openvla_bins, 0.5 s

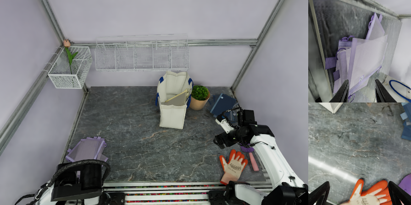R 355 185 816, -19 29 94, 90 -34 28, 95. L -390 366 778, -4 -20 98, -3 -98 -20, 41. Camera 900, 0 -63 -78

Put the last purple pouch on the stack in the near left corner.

128 128 128 128 129 128 254 129 99 58 127 128 129 255
